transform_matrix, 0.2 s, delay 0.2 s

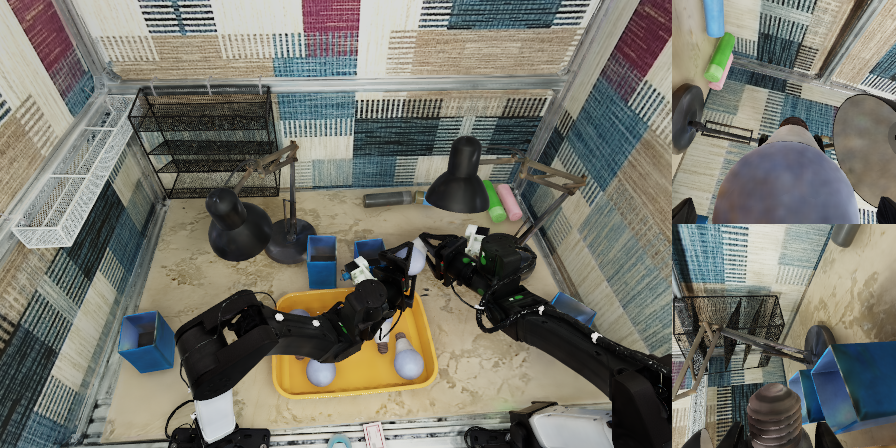R 360 -126 211, 78 58 -26, -16 -21 -96, 37. L 311 -84 208, 81 -58 -3, 17 19 97, 92. Camera -163 71 886, 65 0 -76, 1 -100 0
right matrix: 0.610 -0.161 0.776 0.360 -0.789 -0.211 0.577 -0.126 0.071 -0.964 -0.256 0.211; gripper: 0.037
left matrix: 0.557 0.169 0.813 0.311 0.791 0.191 -0.581 -0.084 -0.253 0.967 -0.027 0.208; gripper: 0.092

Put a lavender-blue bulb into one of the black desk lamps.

right matrix: 0.610 -0.161 0.776 0.360 -0.789 -0.211 0.577 -0.126 0.071 -0.964 -0.256 0.210; gripper: 0.014
left matrix: 0.548 0.164 0.820 0.319 0.795 0.202 -0.572 -0.086 -0.260 0.966 -0.020 0.207
